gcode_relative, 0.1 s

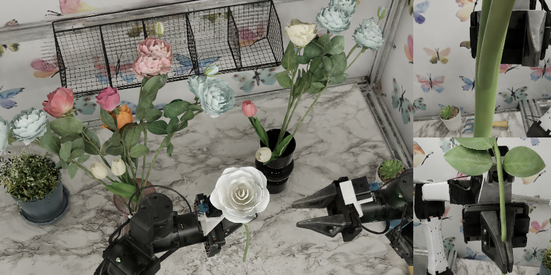R 95 -98 503, 3 99 11, 99 -4 16, 32. L 126 -9 472, 6 -100 -4, -98 -5 -18, 4. Camera -377 176 1460, 57 -12 -81, -21 -98 0

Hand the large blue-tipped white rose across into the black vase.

T1 G91 G1 X0.0 Y0.0 Z0.0 A0.0 B0.0 C0.0 S32.5
T2 G91 G1 X-2.0 Y-2.6 Z-1.8 A0.2 B0.0 C-0.4 S1.7
